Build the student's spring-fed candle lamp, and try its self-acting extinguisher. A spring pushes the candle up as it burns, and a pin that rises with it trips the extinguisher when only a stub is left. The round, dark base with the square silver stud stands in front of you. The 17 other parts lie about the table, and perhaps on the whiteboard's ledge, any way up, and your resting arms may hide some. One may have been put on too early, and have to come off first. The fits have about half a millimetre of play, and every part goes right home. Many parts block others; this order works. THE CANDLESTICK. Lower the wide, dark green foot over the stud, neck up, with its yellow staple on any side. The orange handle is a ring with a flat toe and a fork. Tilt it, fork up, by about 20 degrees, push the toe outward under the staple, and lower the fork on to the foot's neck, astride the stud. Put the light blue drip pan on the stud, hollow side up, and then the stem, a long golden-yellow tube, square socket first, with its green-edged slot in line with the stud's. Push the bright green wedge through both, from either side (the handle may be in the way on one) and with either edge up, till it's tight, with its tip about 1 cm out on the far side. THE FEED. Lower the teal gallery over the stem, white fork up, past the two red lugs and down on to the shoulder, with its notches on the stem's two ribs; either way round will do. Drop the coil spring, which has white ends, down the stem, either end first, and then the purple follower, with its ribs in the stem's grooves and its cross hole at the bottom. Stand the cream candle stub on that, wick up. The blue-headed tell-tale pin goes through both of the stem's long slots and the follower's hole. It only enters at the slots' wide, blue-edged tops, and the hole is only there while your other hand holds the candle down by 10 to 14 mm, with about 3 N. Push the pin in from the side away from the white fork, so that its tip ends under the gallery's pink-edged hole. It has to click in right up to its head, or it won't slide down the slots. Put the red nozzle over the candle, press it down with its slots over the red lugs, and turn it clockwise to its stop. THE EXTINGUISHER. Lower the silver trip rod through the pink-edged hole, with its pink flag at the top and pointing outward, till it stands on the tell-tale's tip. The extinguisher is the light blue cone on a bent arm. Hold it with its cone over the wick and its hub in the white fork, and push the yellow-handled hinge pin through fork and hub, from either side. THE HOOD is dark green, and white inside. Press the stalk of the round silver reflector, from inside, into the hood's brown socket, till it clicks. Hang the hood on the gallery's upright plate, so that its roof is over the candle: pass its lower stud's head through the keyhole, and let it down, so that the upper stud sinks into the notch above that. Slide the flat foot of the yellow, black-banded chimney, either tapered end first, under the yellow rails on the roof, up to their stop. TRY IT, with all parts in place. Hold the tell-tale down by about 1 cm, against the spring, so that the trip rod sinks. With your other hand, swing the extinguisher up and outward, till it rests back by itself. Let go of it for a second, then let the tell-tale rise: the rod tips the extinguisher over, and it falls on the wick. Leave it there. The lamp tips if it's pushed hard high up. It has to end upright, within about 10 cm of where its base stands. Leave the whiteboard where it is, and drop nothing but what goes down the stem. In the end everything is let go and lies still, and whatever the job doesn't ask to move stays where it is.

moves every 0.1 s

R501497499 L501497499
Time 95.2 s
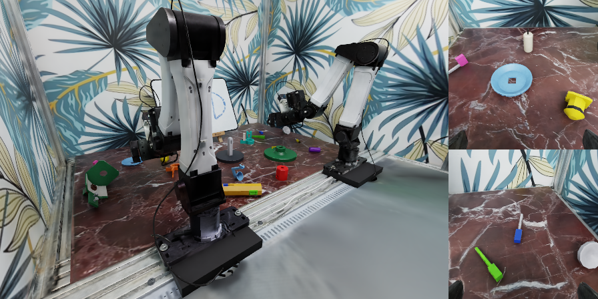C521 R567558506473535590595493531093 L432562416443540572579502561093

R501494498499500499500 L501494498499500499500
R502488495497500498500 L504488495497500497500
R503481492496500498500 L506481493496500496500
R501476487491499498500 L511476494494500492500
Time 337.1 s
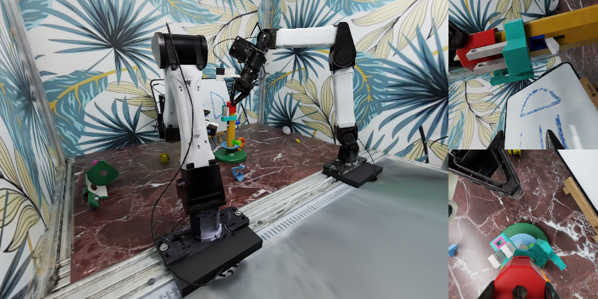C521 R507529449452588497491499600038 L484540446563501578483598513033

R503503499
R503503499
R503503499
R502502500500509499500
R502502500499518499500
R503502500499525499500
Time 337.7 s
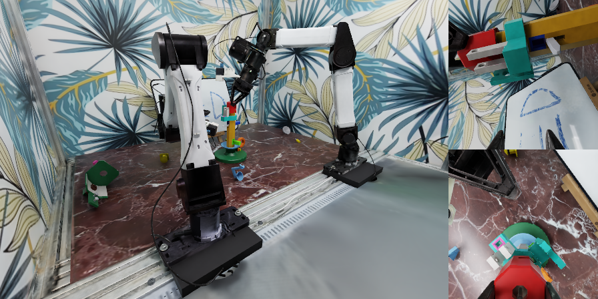C521 R507529449452588499499500600038 L484540446563501578483598513033

R503503501500529499500
R504502501500530499500
R504503501500531500500
R505503501500531500500
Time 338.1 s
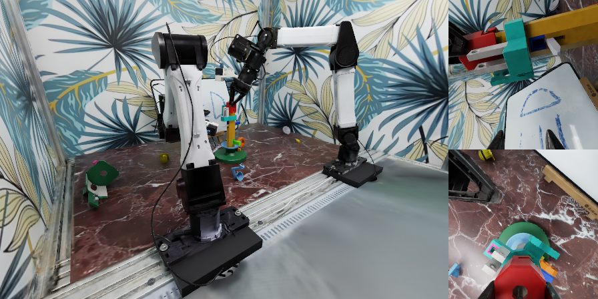C521 R507529449454588512524499597038 L484540446563501578483598513033

R505503500500531500500
R505502500500531500500
R505502500499531500500
R505502499499531500500
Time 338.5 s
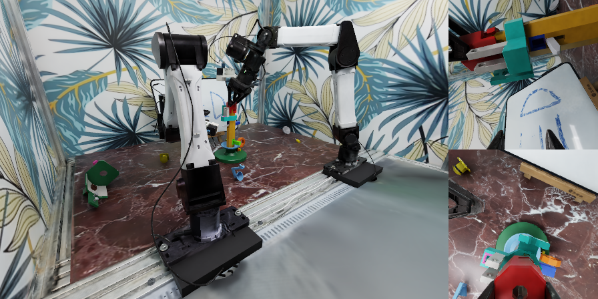C521 R507529449458588523547499588038 L484540446563501578483598513033

R506502499499530500500
R504502498499529500500
R503501497499528500500
R502501497499520500500
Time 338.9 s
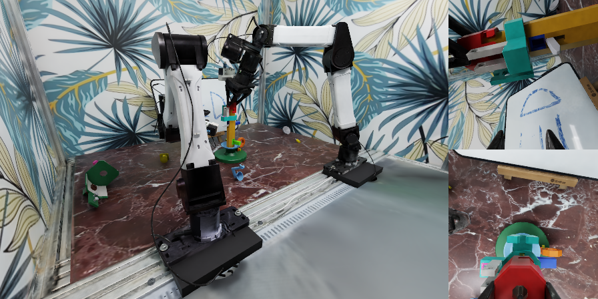C521 R507529449466588534569499572038 L484540446563501578483598513033

R502501498500512501500
R499498500501506503500
R496494502502505505500
R496494501502504505500
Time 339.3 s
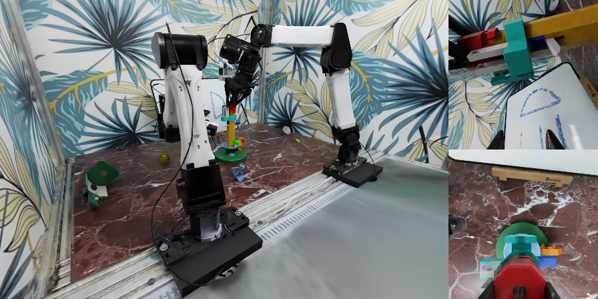C521 R507529449468588536574499568038 L484540446563501578483598513033

R496495501502504505500
R496495501502504505500
R496495501501504505500
R496495501501504505500
R496495501501504505500
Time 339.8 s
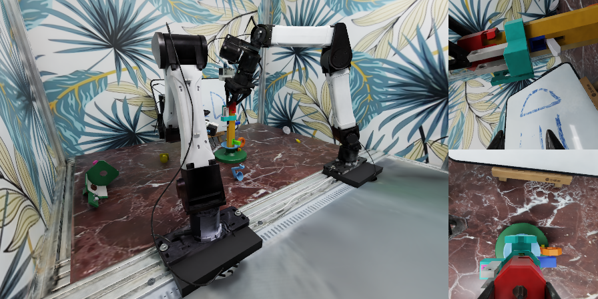C521 R507529449468587537574499567038 L484540446563501578483598513033

R496495501501504504500
R497495501501503504500
R497495501501502504500
R496495501501501504500
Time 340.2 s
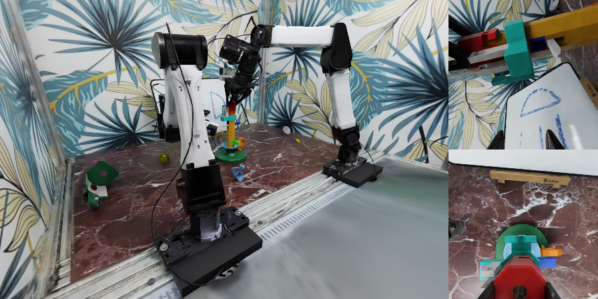C521 R507529449468587538575499566038 L484540446563501578483598513033

R497495501500501503500
R497495501500501503500
R497495501500500503500
R498497500500500502514 L495500500496497496507
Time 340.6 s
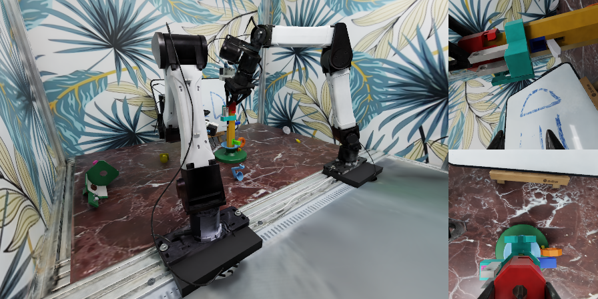C521 R507529449469587538576499565040 L484540446563501578483598512034

R500500500500500500512 L490501500492495492507
R500495498500499500507 L479504498482489483500
R496486497501498503500 L470506496474483475500
R498478494501497503500 L456512489465474464500
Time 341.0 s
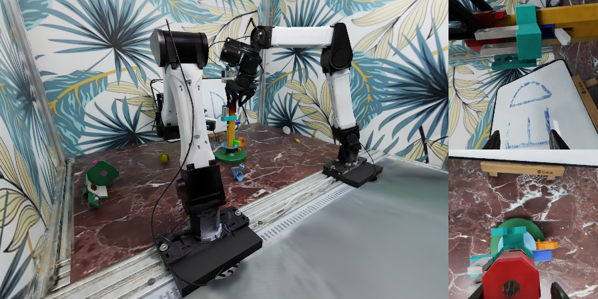C521 R510531448473588538578497563050 L480540446556504583496600498039

R500470491501497504500 L448520484458469456500
R498468492502497505500 L445530479456465450500
R495470494502497506500 L445535476456462447500
R492475497502497507500 L444540479459460446500
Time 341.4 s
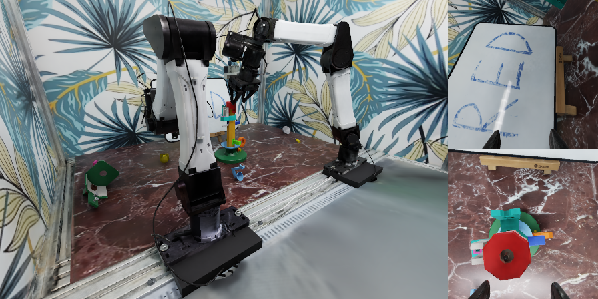C521 R513526446475589537577495563050 L464542441530518594543585470039

R489479499502497507500 L442542484462459447500
R488483500502497508500 L436543494466456448500
R486483500503497508500 L430537502469454451500
R485483500503496508500 L426536506472452453500
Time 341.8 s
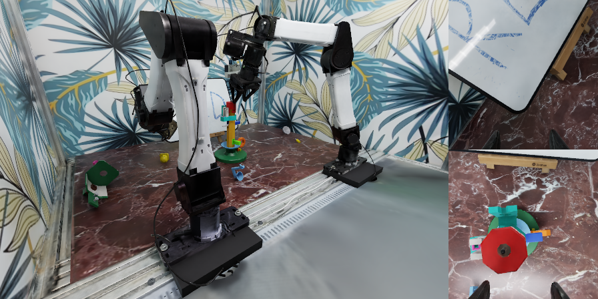C521 R514525445476590537578495563050 L446548442505538592586545477039

R485483500503496508500 L424542504473450454500
R486485501502496508500 L426547495475447455500
R488489501502497506500 L429548488476444457500
R492493501501498504500 L432545479478441461500
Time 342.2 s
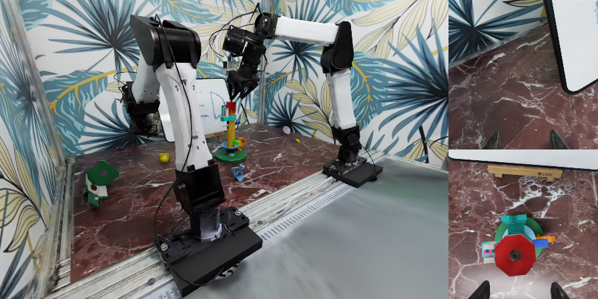C521 R511523445471588538577497564050 L425555446484557581599510512039

R496494501501499503500 L433543472480439464500
R498497500 L437541463481437468500
L440541455482436471500
L445536449484435477500
